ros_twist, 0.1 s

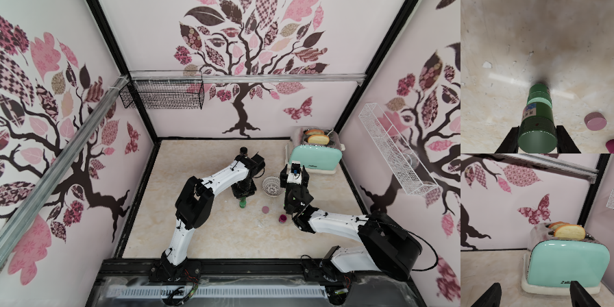R 347 -196 233, 96 -27 3, -27 -95 16, 64. L 290 25 87, -1 1 -100, 28 -96 -2, 34. Camera -124 72 885, 65 1 -76, 0 -100 -2

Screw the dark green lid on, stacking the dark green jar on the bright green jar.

right_twist: {linear: {x: 0.004, y: -0.007, z: -0.013}, angular: {x: -0.03, y: 0.03, z: -0.03}}
right_gripper: {position: 0.064}
left_twist: {linear: {x: -0.023, y: -0.002, z: -0.008}, angular: {x: 0.00, y: 0.00, z: 0.00}}
left_gripper: {position: 0.018}
